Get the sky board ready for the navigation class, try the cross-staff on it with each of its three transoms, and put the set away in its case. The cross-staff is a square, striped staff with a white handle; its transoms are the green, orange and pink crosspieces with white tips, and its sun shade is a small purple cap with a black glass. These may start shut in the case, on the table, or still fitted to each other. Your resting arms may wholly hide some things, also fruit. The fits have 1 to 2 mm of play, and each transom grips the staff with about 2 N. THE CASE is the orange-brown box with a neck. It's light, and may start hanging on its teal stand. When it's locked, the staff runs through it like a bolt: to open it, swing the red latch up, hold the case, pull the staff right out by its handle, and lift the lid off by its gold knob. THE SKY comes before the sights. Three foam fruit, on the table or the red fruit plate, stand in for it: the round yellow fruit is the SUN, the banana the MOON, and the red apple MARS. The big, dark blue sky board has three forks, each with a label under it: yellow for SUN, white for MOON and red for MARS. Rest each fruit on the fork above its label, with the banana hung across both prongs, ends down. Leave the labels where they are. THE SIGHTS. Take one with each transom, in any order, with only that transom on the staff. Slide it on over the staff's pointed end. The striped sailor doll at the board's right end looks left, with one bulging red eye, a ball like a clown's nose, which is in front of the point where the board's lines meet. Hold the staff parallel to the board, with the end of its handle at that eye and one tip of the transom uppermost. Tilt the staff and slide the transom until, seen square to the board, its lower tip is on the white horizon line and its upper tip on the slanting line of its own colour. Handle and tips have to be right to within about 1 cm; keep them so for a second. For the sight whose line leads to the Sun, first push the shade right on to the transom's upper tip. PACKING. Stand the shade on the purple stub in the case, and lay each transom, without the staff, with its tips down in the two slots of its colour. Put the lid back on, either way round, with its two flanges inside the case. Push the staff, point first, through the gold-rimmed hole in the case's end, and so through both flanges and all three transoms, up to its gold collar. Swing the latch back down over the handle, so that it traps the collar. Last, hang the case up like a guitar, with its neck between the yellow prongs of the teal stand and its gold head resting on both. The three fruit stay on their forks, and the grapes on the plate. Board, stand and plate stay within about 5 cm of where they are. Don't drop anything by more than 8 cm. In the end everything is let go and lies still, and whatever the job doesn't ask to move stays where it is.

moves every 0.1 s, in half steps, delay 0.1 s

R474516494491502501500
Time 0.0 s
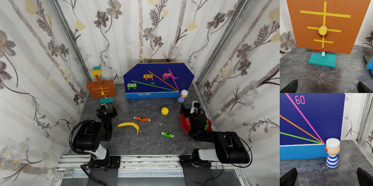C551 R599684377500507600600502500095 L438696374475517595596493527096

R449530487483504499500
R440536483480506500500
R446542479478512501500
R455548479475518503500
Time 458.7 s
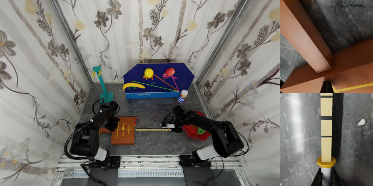C551 R567720337477597499499501600013 L456712335505599489549507587000

L501554498
L502552501
L502554501
L500554500
R494500500 L500556500
R489500500 L501556498
R485500500 L503558499
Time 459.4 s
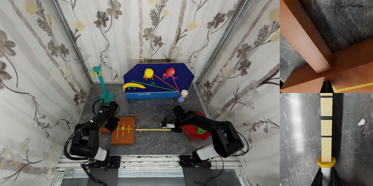C551 R567720337477597499499501600013 L456712335505599489549507587000

R482500501 L503558499
R480500502 L501558498
R481500503 L501558498
R481500505 L501558498
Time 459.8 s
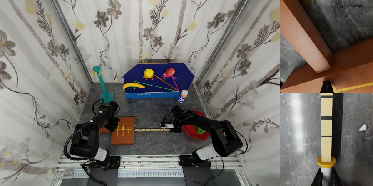C551 R565720336478597497498502600013 L456712335505599490549507587000

R481498505 L501558498
R481498505 L501558498
R480498507 L500558500
R478498506 L501558498
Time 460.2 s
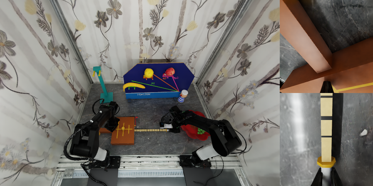C551 R563721336478598497499503600013 L456712335505599490549507587000

R478498506 L501558498
R476498505 L501558498
R475498507 L501556498
R477498508 L501556498
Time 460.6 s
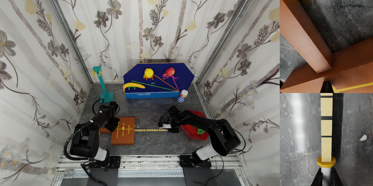C551 R560720335479598497499503600013 L456712335505599490549507587000

R477498508 L501556498
R475498507 L501556498
R477498508 L501558498
R475498507 L501558498
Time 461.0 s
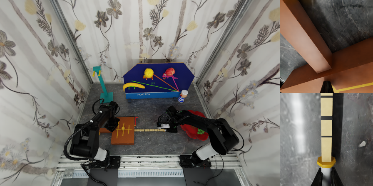C551 R558720336479598497499503600013 L456712335505599490549507587000

R475498507 L500558500
R477498508 L500558500
R477498508 L501556498
R477498508 L503556499
